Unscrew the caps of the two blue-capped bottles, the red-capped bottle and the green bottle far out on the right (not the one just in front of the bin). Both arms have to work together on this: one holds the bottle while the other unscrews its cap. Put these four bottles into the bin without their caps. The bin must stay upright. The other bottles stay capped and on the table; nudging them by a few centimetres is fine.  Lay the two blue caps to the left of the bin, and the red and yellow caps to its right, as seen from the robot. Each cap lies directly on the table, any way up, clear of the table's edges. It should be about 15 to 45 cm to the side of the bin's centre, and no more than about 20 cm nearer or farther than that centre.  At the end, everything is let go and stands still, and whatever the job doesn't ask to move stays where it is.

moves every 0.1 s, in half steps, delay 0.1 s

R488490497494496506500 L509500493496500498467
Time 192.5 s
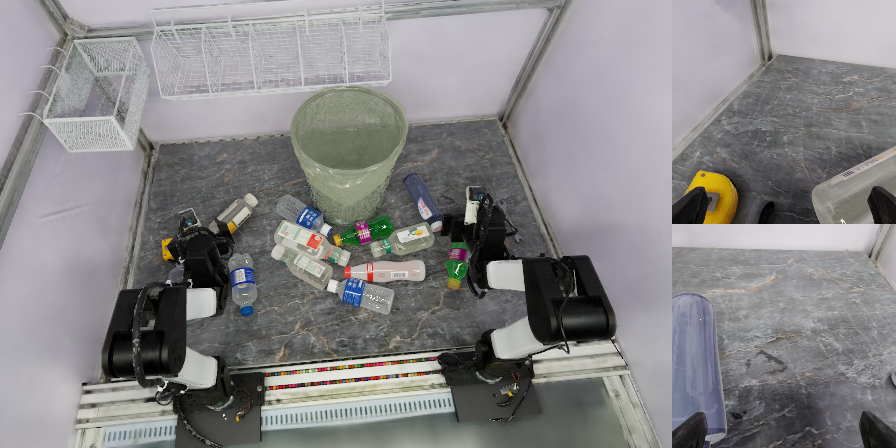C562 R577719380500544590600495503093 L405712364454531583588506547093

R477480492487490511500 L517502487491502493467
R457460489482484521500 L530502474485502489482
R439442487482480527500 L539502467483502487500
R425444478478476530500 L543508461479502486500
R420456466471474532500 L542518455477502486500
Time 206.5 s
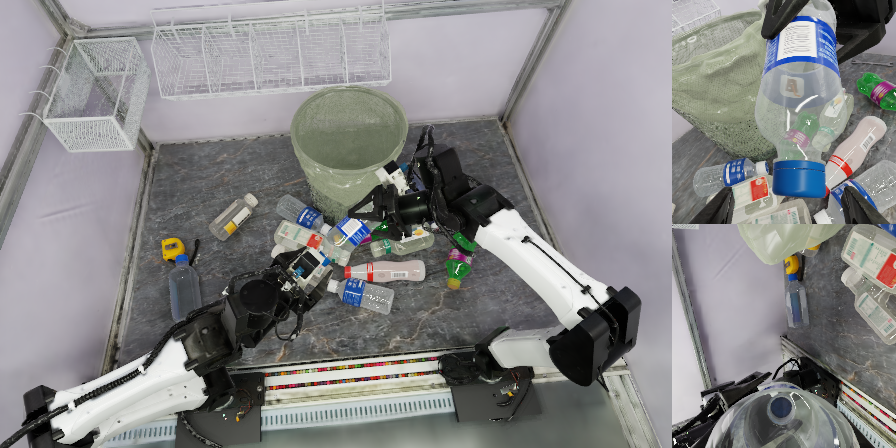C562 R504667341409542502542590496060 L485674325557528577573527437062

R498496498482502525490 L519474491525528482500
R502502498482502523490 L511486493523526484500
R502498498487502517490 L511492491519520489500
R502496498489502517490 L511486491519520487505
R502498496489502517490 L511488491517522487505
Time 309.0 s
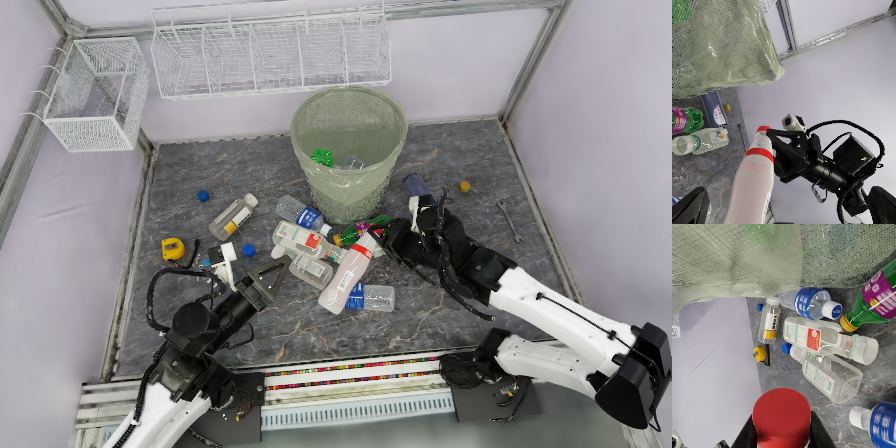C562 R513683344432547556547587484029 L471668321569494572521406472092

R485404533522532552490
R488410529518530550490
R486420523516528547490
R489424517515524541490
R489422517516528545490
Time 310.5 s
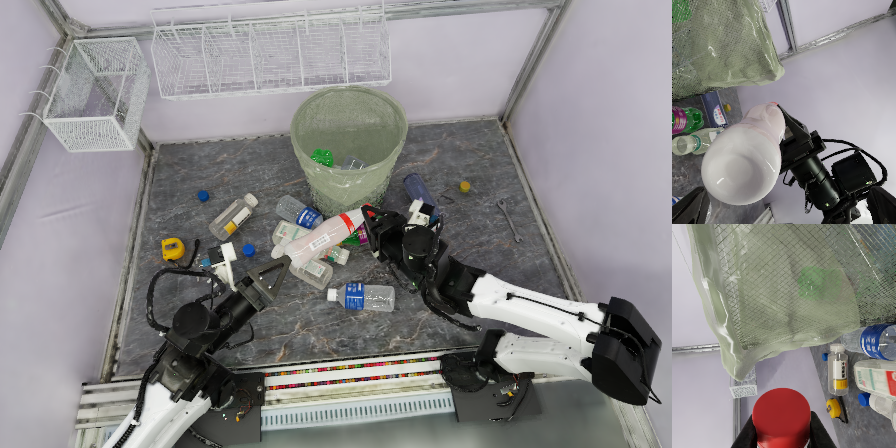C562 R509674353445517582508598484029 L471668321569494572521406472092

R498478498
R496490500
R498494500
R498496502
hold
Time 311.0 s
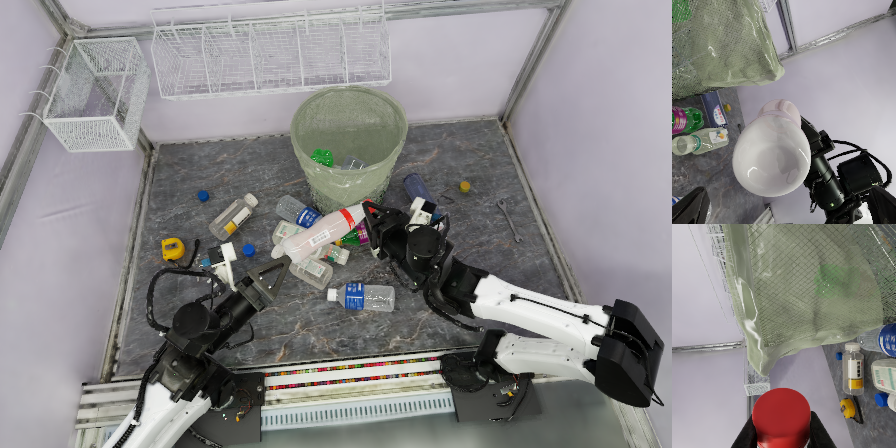C562 R509670352444513582503599487029 L471668321569494572521406472092

hold
R500506500
R500506500
R500506500
R500506500
R500506500
R500506500
R500506500
R500506500
R500504500
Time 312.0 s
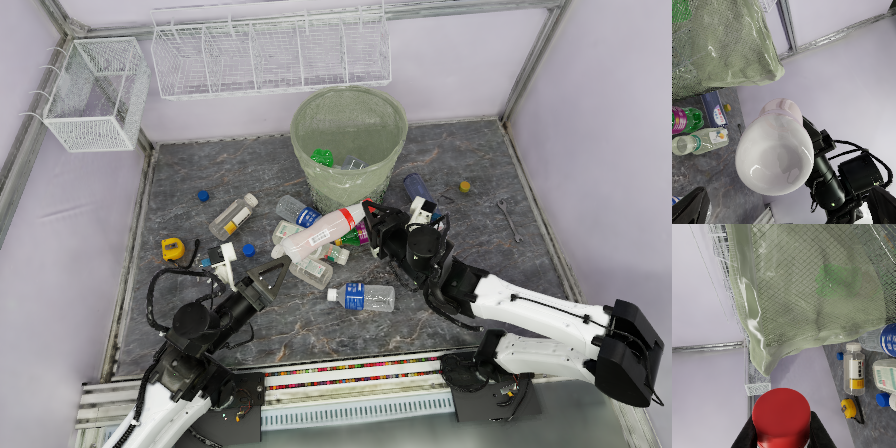C562 R509670352444513582504599487029 L471668321569494572522406472092

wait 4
L502508500500498498500
L506514502
L510518505500498496500
L511514507502498494500
L526502526502498494500
L539494543502498494500
L550486554504500494500
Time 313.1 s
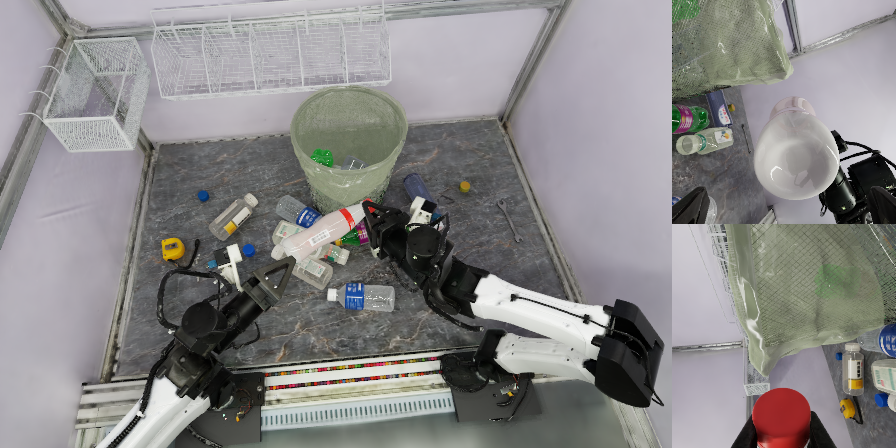C562 R509670352444513582504599487029 L474673324568496573522406474092

L550470552509500491500
L537446539515498487500
R498496498 L528440530517498487500
R496494498 L513446517515498487500
R498494500 L505456508513498489500
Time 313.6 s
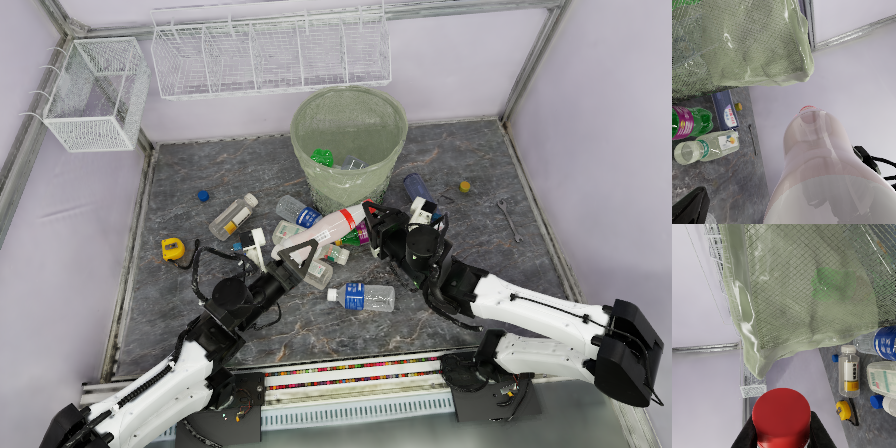C562 R509671353445514582506599486029 L482676333568500573524405478092

R500496500 L504460500513500491460
L504464500511500493460
L504472500506500494460
R502492500 L504488502502498498460
R502494500 L502488502502498498460
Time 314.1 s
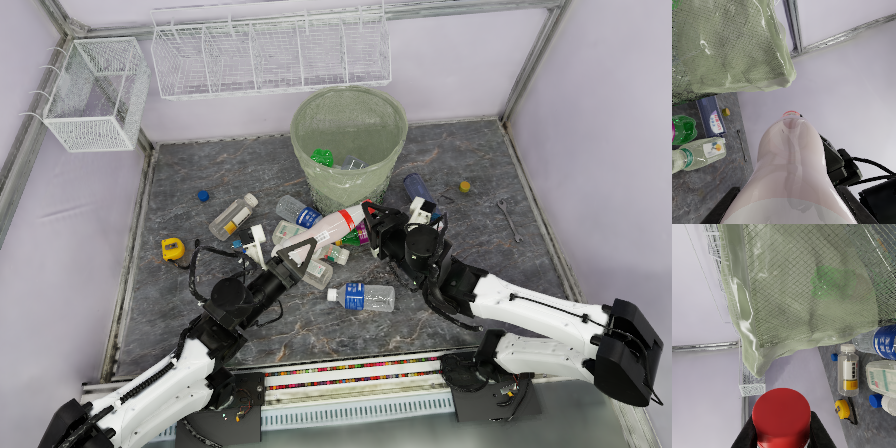C562 R509671353445515582506599486029 L483673333568494573520406473052

R500494500 L500488504502498498460
R500496500 L500486502502498498460
R500498498498500502534 L500490502
R500498498498498502534 L498492502
R498500498498498502528 L498494502
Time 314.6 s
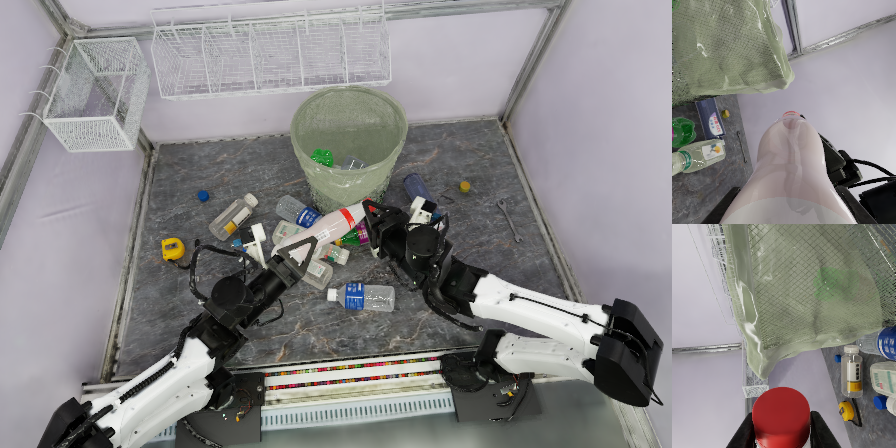C562 R509670353445513582504599487047 L483672334567494574521406473052

hold
R500508500 L504500496
R502508500500500494500 L504500496
R502508500500500494500 L502500496
R504506494500488498500 L496496500500512502490
R507506487500474504500 L492492501500520504490
R508506481499464508500 L490490501500528506490
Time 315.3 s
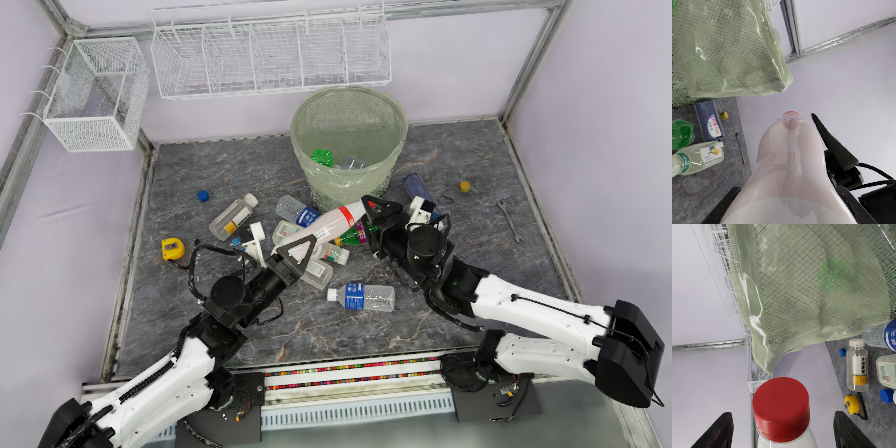C562 R508669352441512580501599486062 L482671334568494573520406473052

R506508474501458510500 L494490496497534508490
R497504468501452512500 L503496488495540510490
R493502463503450514500 L507502489495542510490
R493496459505448516500 L509506489493542509490
R493494455507448517500 L509506489493542509490
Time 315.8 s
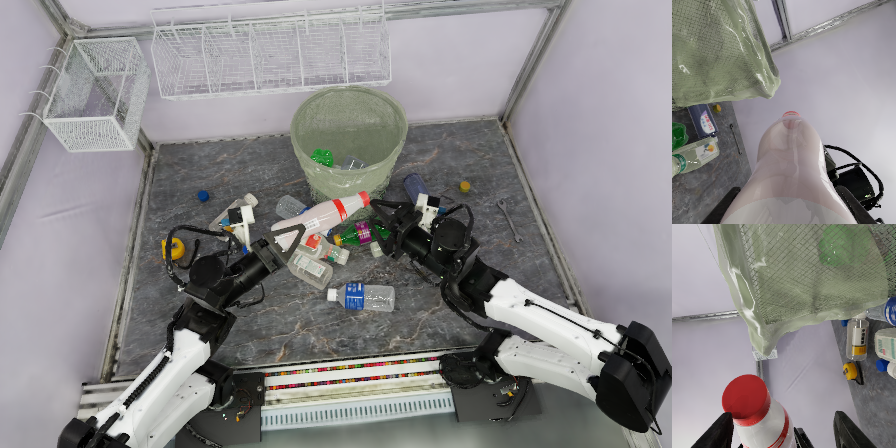C562 R512671350425508566498599486062 L478666337577494563518407469052

R494490453509446519500 L507502489495542510490
R496486450511446519500 L505498488497542510490
R496486448513446519500 L505496488499540510490
R496490448513446517500 L505498488499540512490
R495492459509458511500 L507504485497530510490
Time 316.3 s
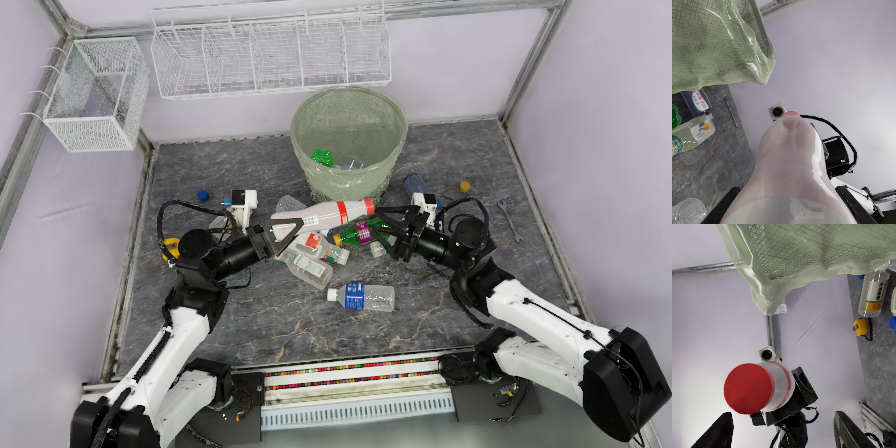C562 R513670344410497543492599488062 L477664339589499546516407468052

R495490459509462511500 L505506486497528508490
R497492462509464509500 L505508486497526508490
R499498464509466509500 L505510492497528508490
R503502468507468509500 L502508494497526508490
R503500468509468509500 L502506494498524506490
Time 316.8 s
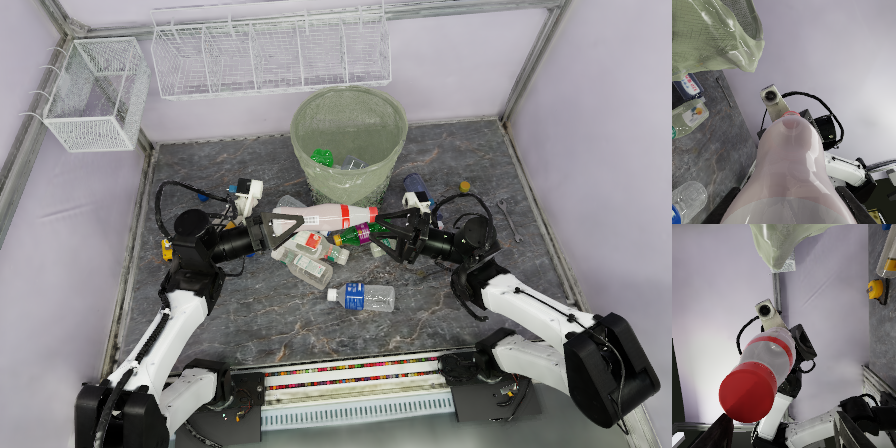C562 R512669339403490522488599491062 L478662340595502532514407465052

R503498468511468507500 L500506494498524506490
R504496474510476505500 L501508492498518504490
R504498480506486504500 L499510490498512504490
R503498486502492502500 L499512490496508502490
R502504494 L498512494496504502490
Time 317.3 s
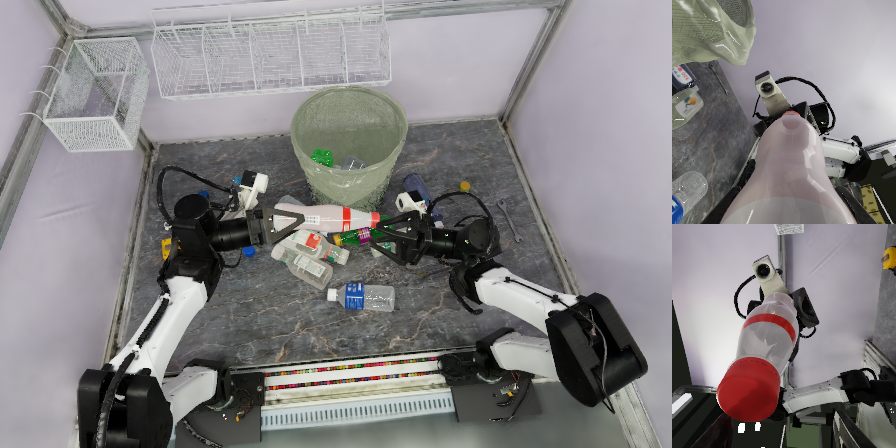C562 R512667334401486506485599495062 L478662340597504523512408463052

R502510500 L498510496
R502510502 L498510498
R502510504 L498508498
R502508502 L498506498
R502504502 L498506500
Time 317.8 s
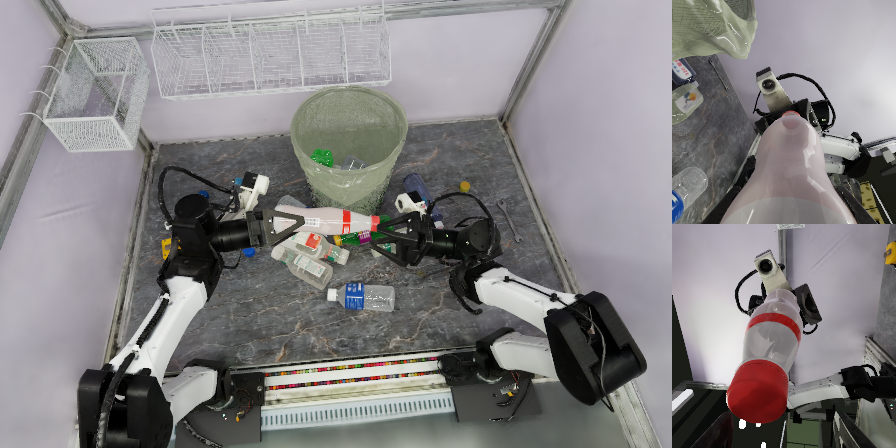C562 R513668334401485505485599494062 L478662339598505522512408464052

hold
hold
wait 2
R514492521
R529482542
R525480538
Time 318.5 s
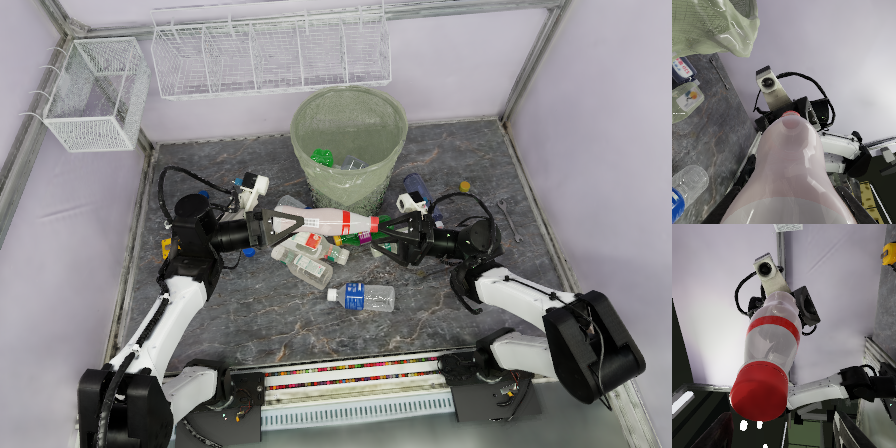C562 R514669336401486506486599492062 L478663339598505521512407464052

R490470519506496502494
R464470497508494503494
R456474497508496503500
R469482506504500502490
R485488513504504500490
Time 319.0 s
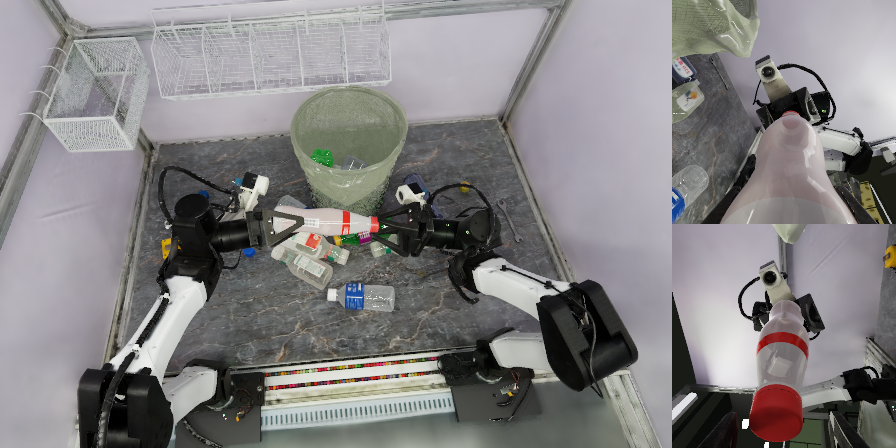C562 R513666339401486504486599492054 L478663339598505521512407464052

R491490513502504500494
R491488509
R493486508
R493486508
R494488506
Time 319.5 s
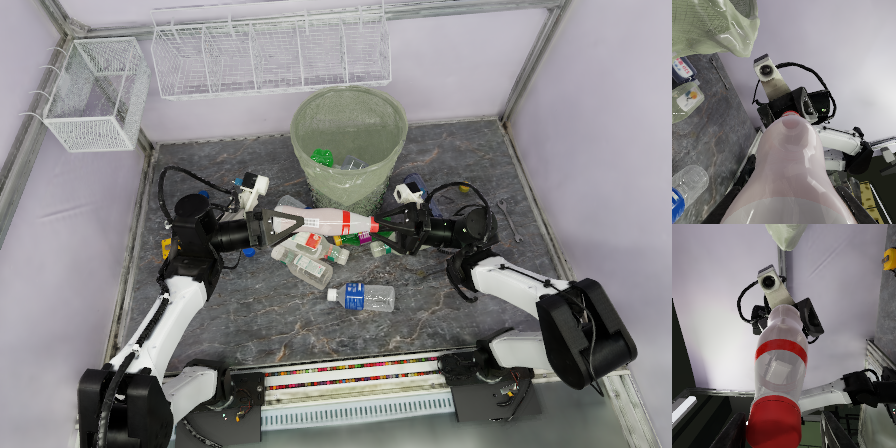C562 R512666340401486505486599492047 L478663339598505521512407464052

R496494504
R498498502502502500460
R500500500500500500460
R500500500500500500471
R500498498500500500471
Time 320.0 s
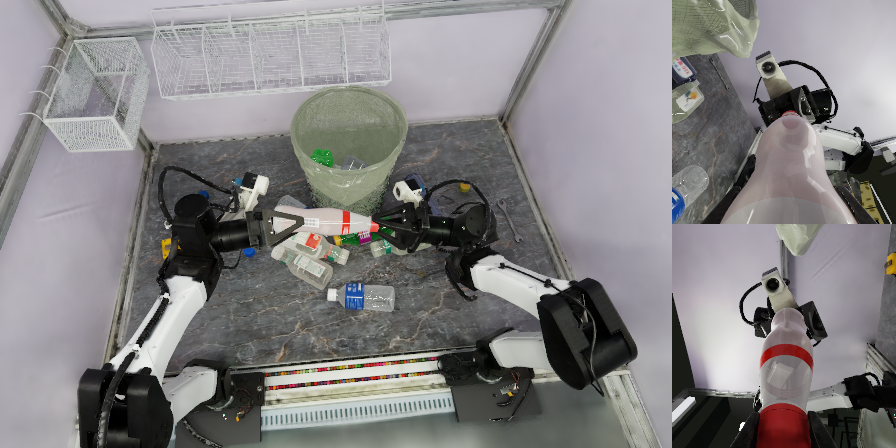C562 R511665340401486506485599493030 L478663339598505521512407464052

R500498500500500500471
R500498500546508498490
R500498498595514495490
R500498498633520492490
R500498498655524490490
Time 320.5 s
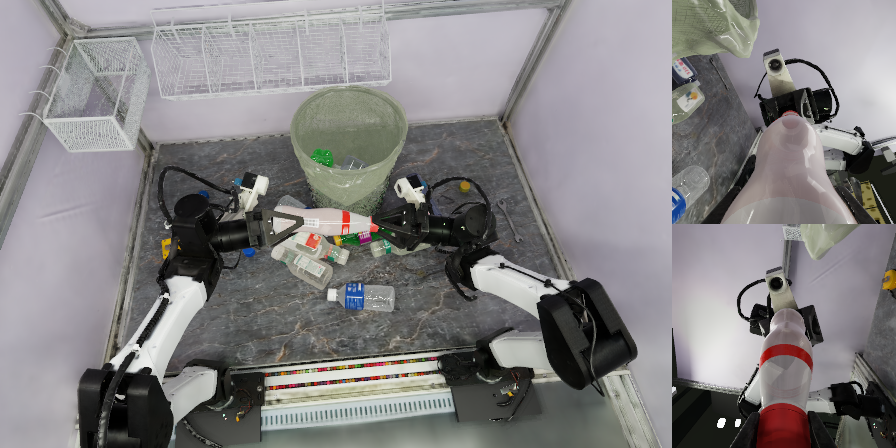C562 R511665340401486506487598515030 L478663339598505521512408464052

R502500500667526491490
R502500500671526489490
R504500500673528490490
R504502500673528490490
R506504500671528489490
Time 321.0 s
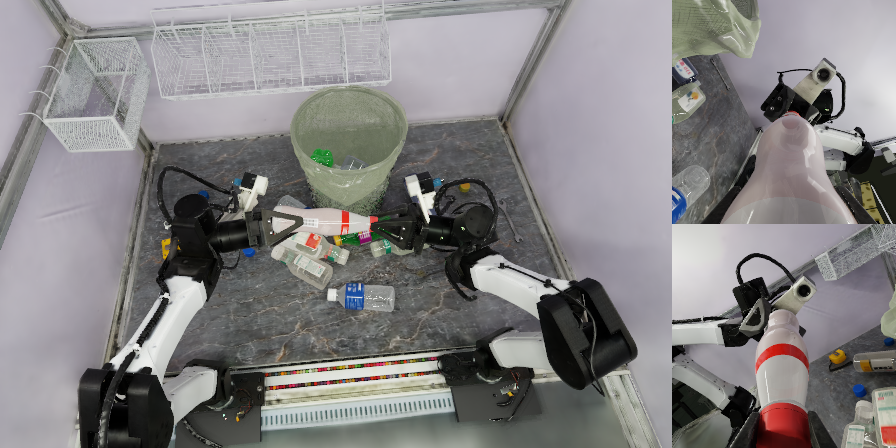C562 R511665340401486506499542591030 L478663339597505522513407464052

R506504500669528489490
R504504498669526489490 L504498496
R502504494672526487490 L506498494
R511506493625518492490 L507498492
R519506493577510494490 L507500492
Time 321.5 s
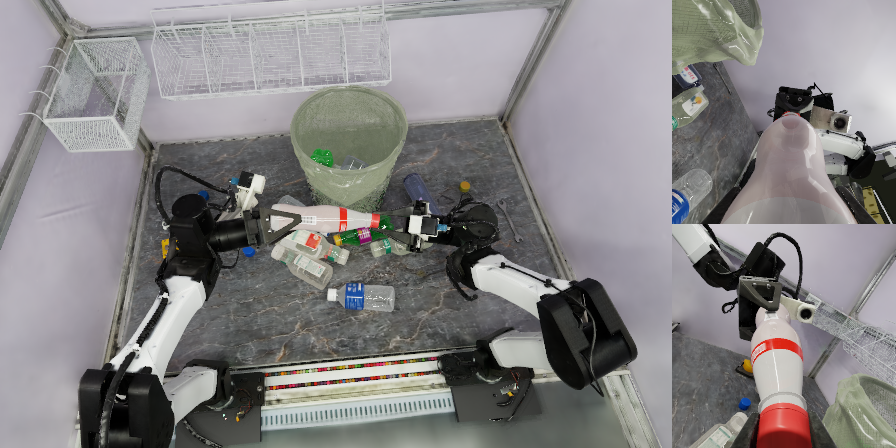C562 R512665342401486507514446583030 L477663340597505524513408464052

R519506493538504497490 L507500492
R521506492518502499490 L504500494
R523506494510502501490 L502500494
R526508496
R528506496
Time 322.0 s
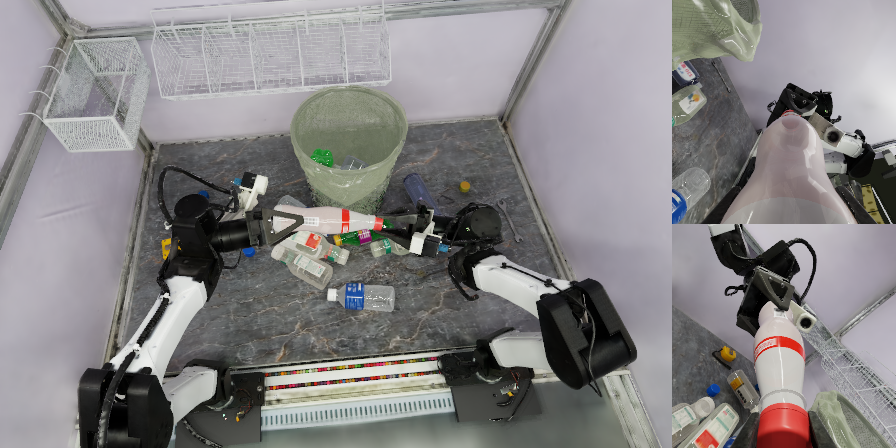C562 R514665340401486504513426566030 L478663340597505523513407464052

R528506498
R522508498 L498496498
R515512493492498499490 L498494500
R511516491490498497490 L498494504
R509518493488498497490 L496494506506498500490
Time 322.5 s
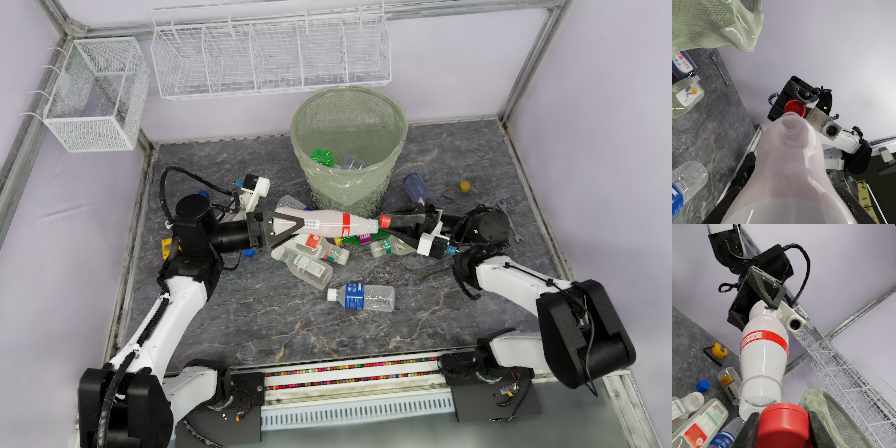C562 R517664341401484506516423562030 L478664339598505521512407466052

R508520495488498497490 L496494506506498500490
R506518494488498497490 L498494506
R506518494488498497490 L500494504
R504514494490498497490 L500494504
R504508496492498497490 L500494504
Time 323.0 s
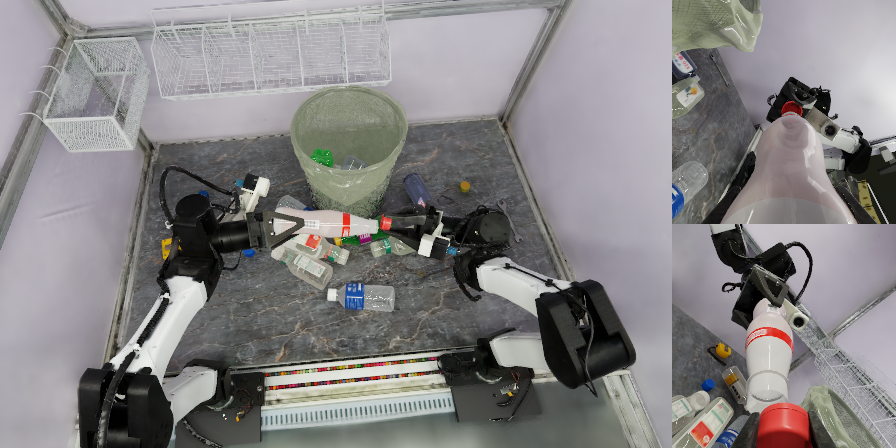C562 R518666341401485506515425564030 L478664339598505520512407466052

R502504498 L500494504
L500496504
hold
hold
hold
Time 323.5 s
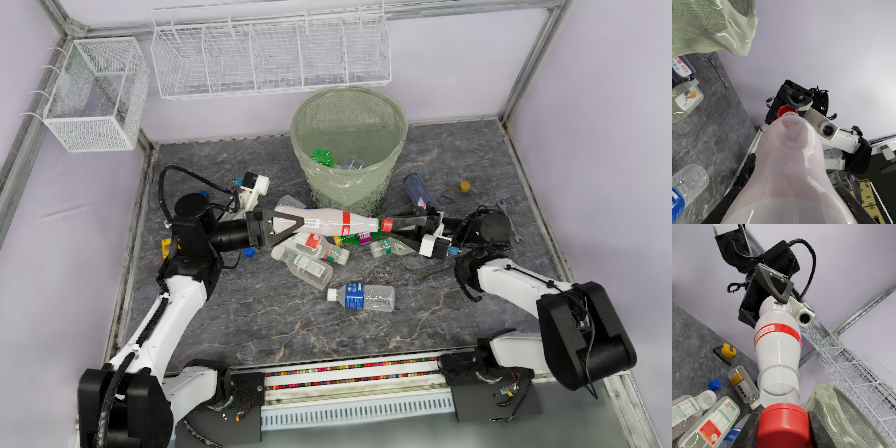C562 R518666340401486505514426566030 L478663339598505521512408464052

hold
hold
hold
R503510508496506496490 L506484525504496502490
R509522519493510491490 L510466549510494505490
R508524521493512489490 L512464553510494505490
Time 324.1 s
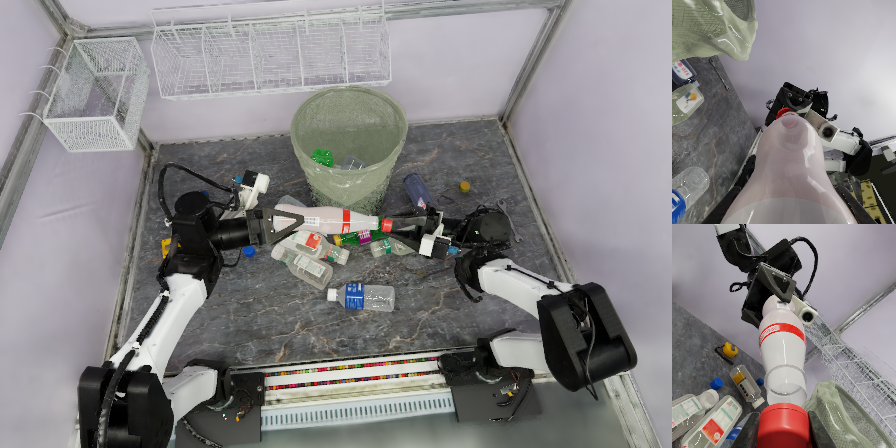C562 R518667340401487506514427567030 L478661341598505522513408462052

R514536531489514487490 L514464555511492507490
R515546537485516485490 L516470555509490507490
R519552544485520483490 L517464562511488507490
R524562550483522481490 L521466568513482511490
R528566554484524477490 L524470572515478515490
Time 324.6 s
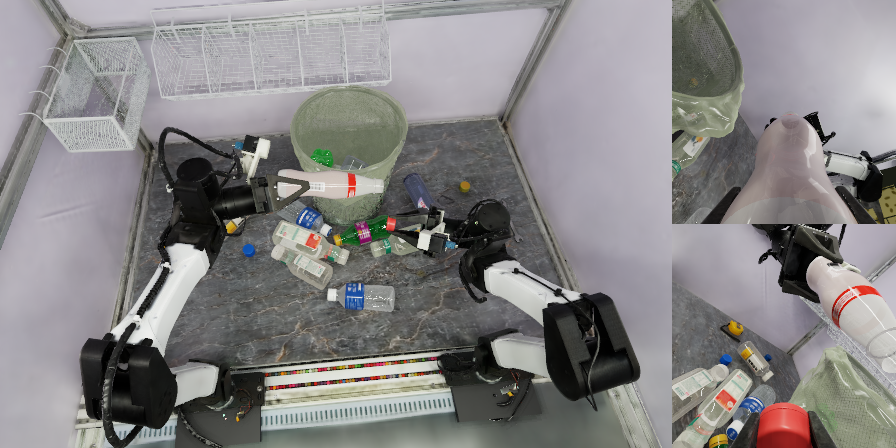C562 R521675345401497515513433573030 L481650354596505527518414452051

R526558550486520479490 L521482562511480515490
R526558550486520479490 L519498560509478519490
R530560553486520477490 L517510560504476522490
R530558551486518477490 L518514554502478522490
R534560549484518475490 L518518552504476524490
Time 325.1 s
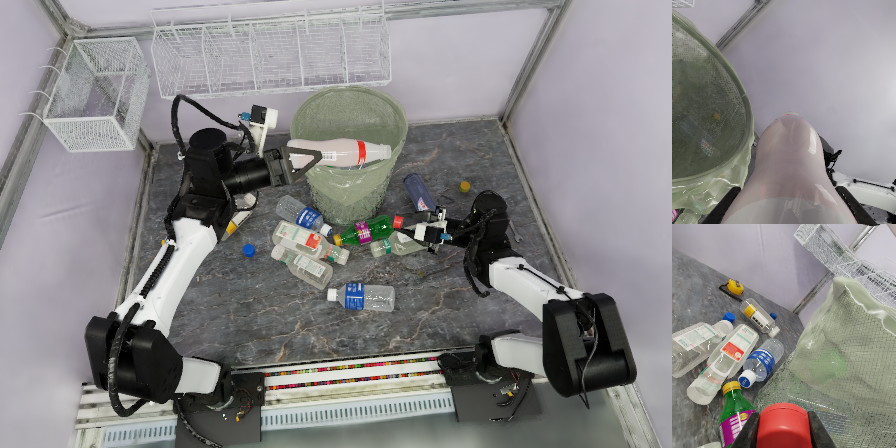C562 R528687354405512528516441579030 L486643366592509539531423445051

R538562549484518473490 L516526549504476528490
R537556543486516475490 L513528545502478526490
R543558541484516471490 L511530545502478530490
R549558540482514469490 L509532545501478534490
R545548536484512473490 L507530537500482530490
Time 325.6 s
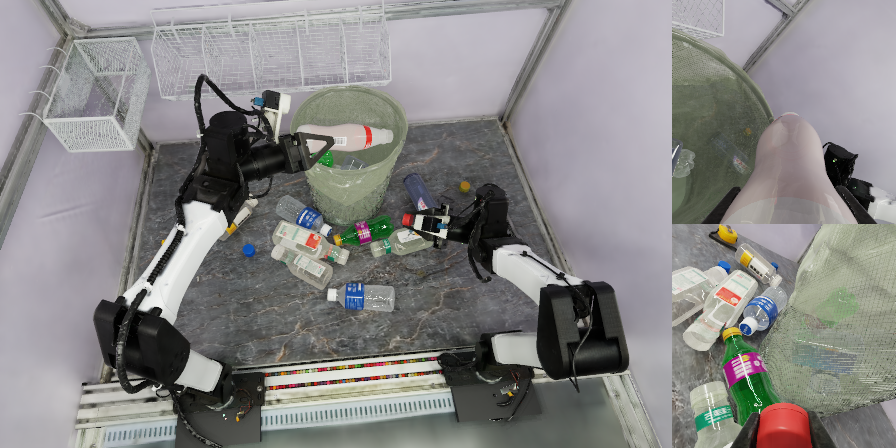C562 R535698361413531537518449584030 L490644374584520550549432445051

R552550532480510470490 L505534537501484532490
R558552529479510466490 L503542538501482536490
R548540526482508471490 L501538532499486532490
R556538522480506468490 L503540532499486534490
R565540519475504466490 L499542532501486538490
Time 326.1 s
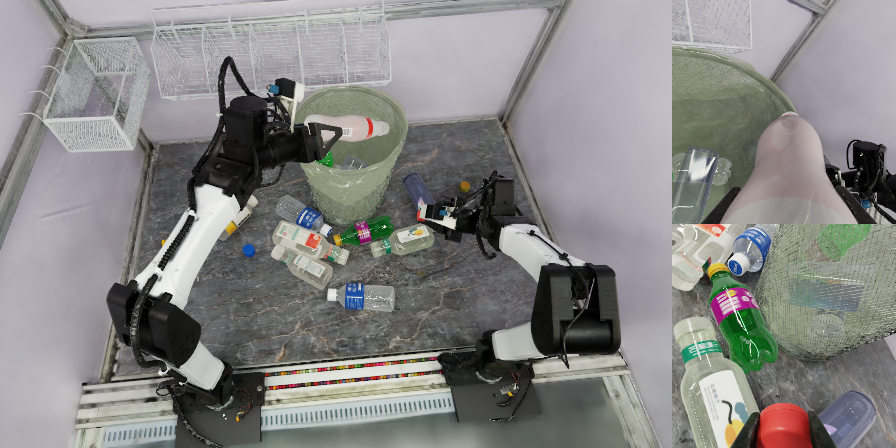C562 R546706368424551540518456588030 L492646382575531559565445447051

R557532519478504472490 L500536528499488532490
R563526513476502470490 L498542526499488536490
R568526503472500468490 L496544528499488538490
R560518507476500472490 L496540524497490534490
R568514503474500472490 L494544524497490536490
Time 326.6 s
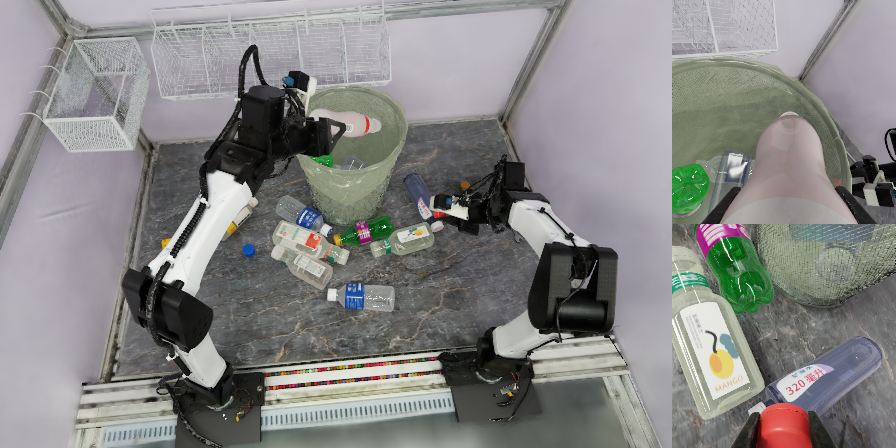C562 R559710373438569536515466593030 L493648388563542565577461450051

R572514498468498469490 L492550523495490540490
R564510499472498474490 L493546517495490534490
R568510497470496472490 L493552517493492536490
R571514492466496469490 L489558517491492539490
R561512493470496476490 L491548515491492533490
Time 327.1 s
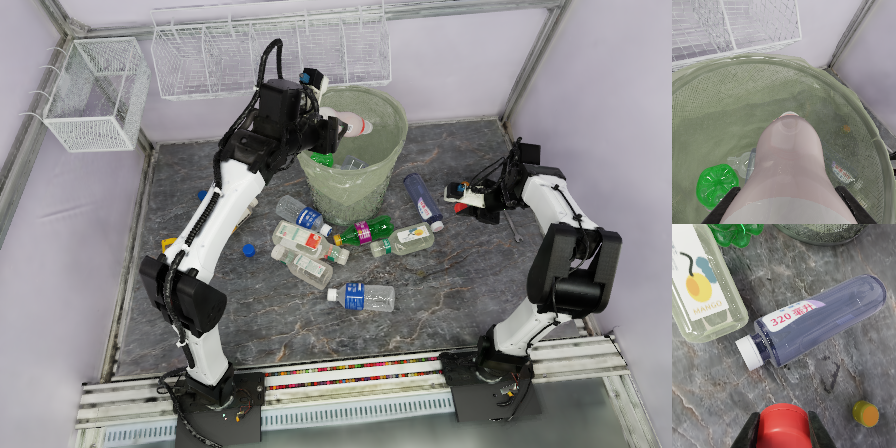C562 R573711376452584527513477596030 L493653393552552568585477453051

R567516493468496471490 L493558517489492537490
R571522490462496467490 L495566518487494543490
R571538494461496463490 L504578530488494545490
R567554493459496461490 L509596535488492547490
R543572483468496471490 L508614529486492547490
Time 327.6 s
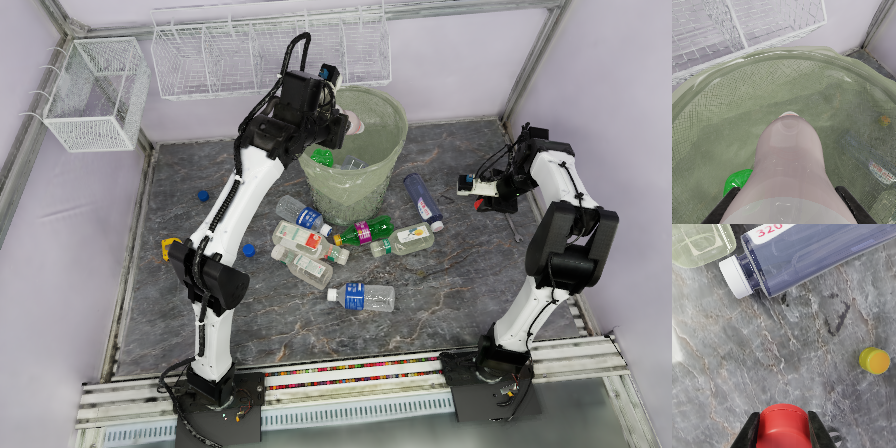C562 R587714379472595512511491599030 L495658400538561570589496455051

R523582484477496484490 L508618525486494547490
R509578487487496493490 L503606518489494541490
R503576492492496497490 L493586511491494539490
R498572500 L484572503493492538490
R498560502 L482554499494494532490
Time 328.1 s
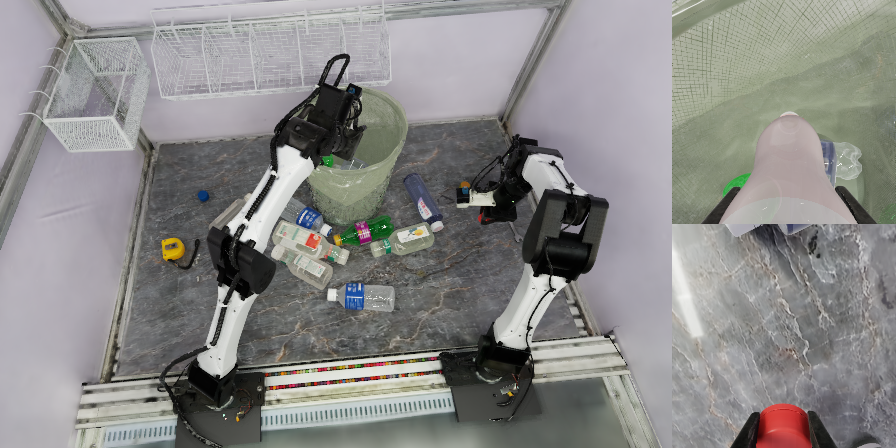C562 R591726376481598501510501599030 L499676405521571567589515456051

R498548504 L482546495494494528490
R496534504 L486538495492494519490
R496524502 L488532495493496515490
R494518498496496502490 L492526493493496509490
R494518494496496502490 L493524491493498509490
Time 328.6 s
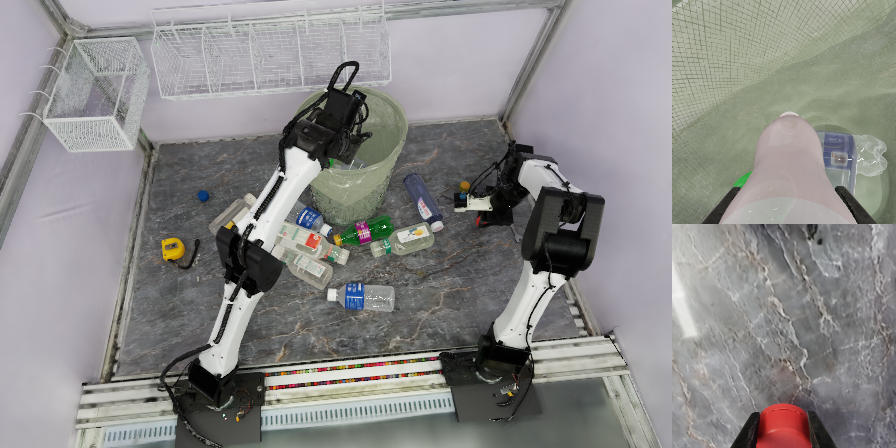C562 R592731378482598503510499599030 L497680406512573568587525458051

R493518491494496504527 L495524492493498508534
R493518491494496504527 L495524492493498508534
R494514494494496504524 L497524492494498506529
R494508496 L497524492494498506500
R494502498 L496518494494498504500
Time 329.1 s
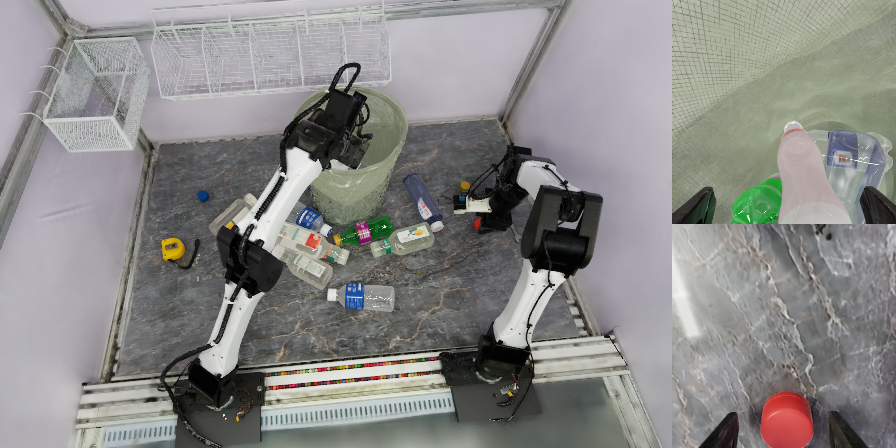C562 R592734377482598501510501600056 L497681406510574567587527458084

R496496500 L498506498
R496476500 L498464498503494484500
R496456502 L498426498510488469500
R496412506 L492388471507494456500
R496374506 L488350443506504448500
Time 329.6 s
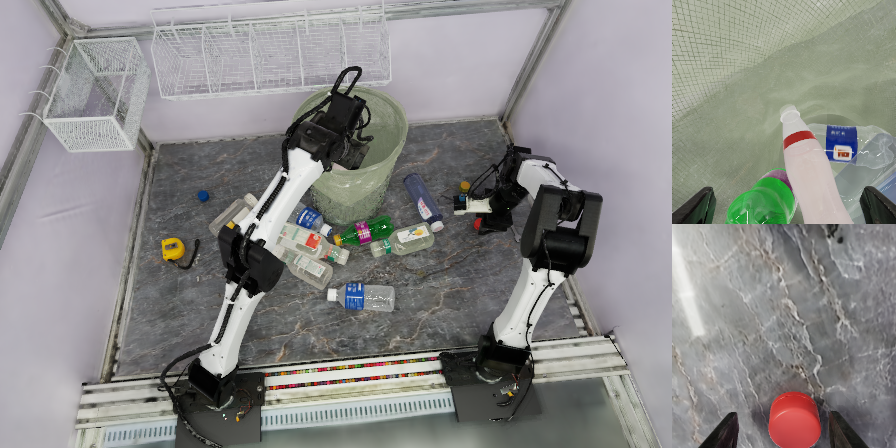C562 R592732376481598498509504600056 L497683404510576565588523460084

R496392502 L488356449507506456500
R494378494 L485350437507512460500
R493372485 L486370423503520466500
R493396487 L491416433498518478500
R493430485 L492440453499514484500
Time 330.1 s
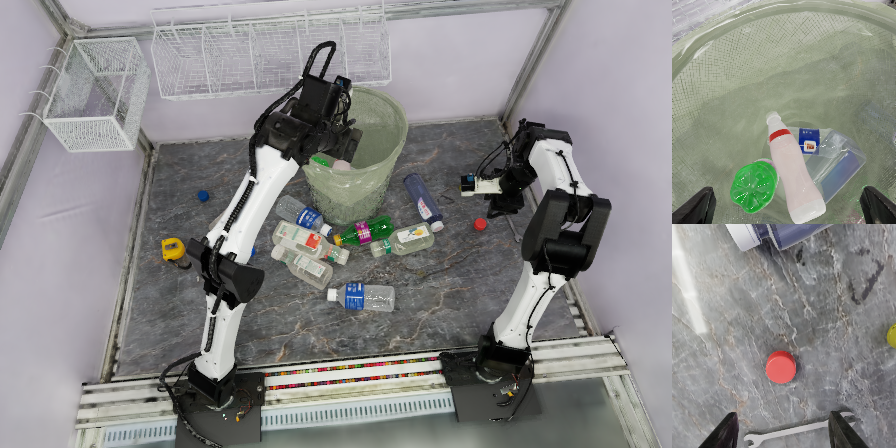C562 R592713379481598500509501600056 L495661394528571565589506456084

R492468477 L494462477501508488500
R495480484 L495482488499504492500
R496480494 L493484491498502494500
R496480498 L493478491502502494500
R498480500506500498500 L492476493502502494500
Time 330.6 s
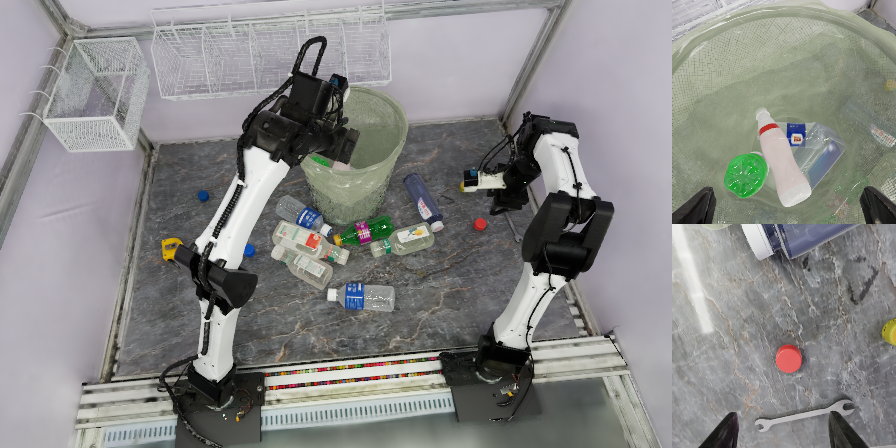C562 R591709377480598497509504600056 L494658390533571563588501452084

R498482502506500498500 L494476496504502496500
R498488502 L498476498504500496500
R500496502 L500482498
L502488498
R500504502
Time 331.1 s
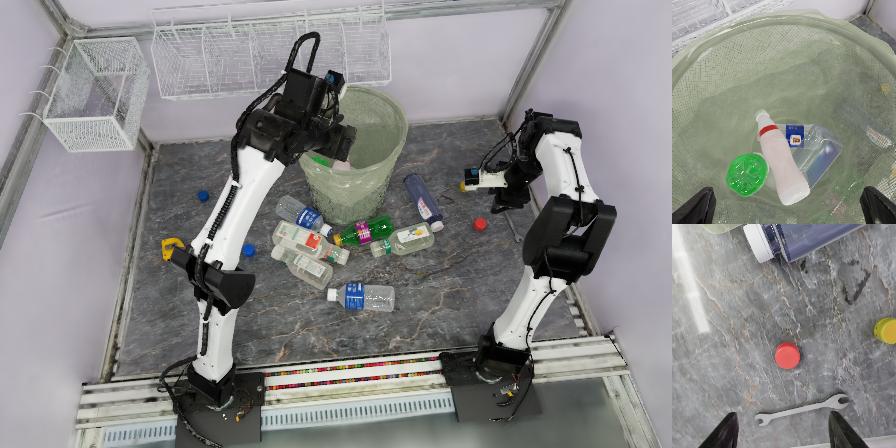C562 R591706377481598500508502600056 L494655390535569563588500452084

hold
hold
hold
hold
hold
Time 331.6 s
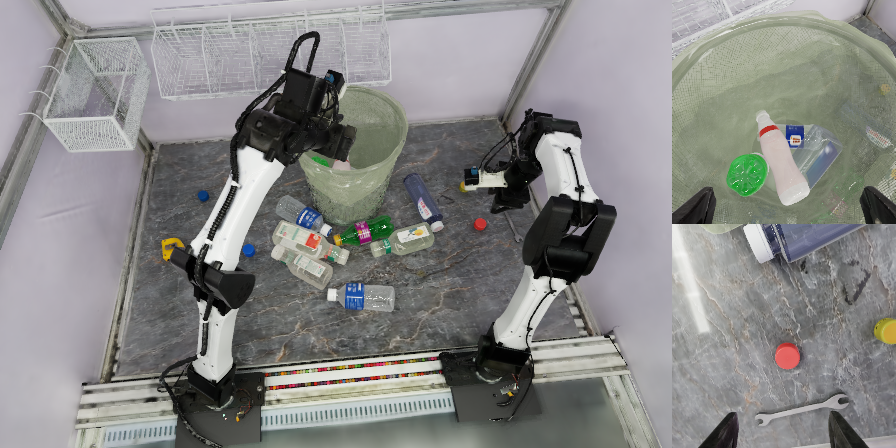C562 R591706377481598500508502600056 L493655390535569563588500452084

hold
hold
hold
hold
hold
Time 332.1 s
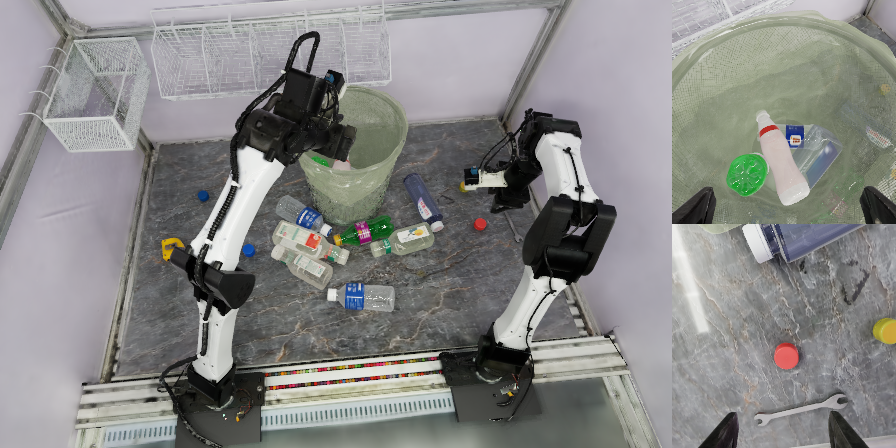C562 R591706377481598500508501600056 L493655390535569563588500452084

hold
hold
hold
hold
hold
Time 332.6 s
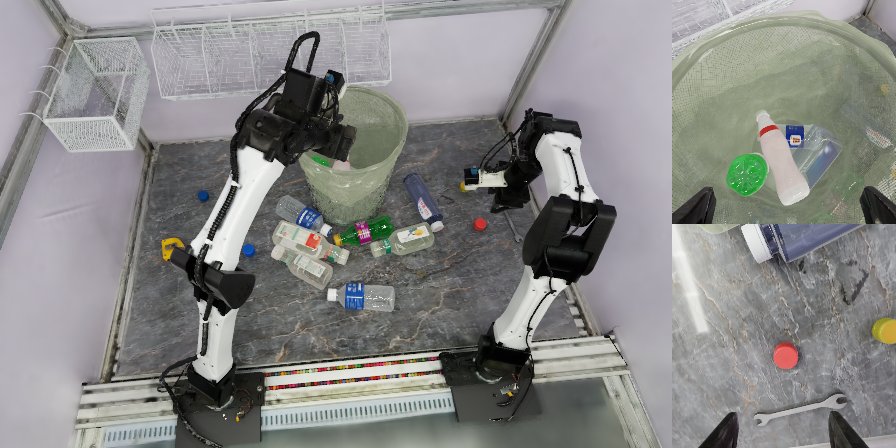C562 R591706377481598501508501600056 L493655390535569563588500452084

done
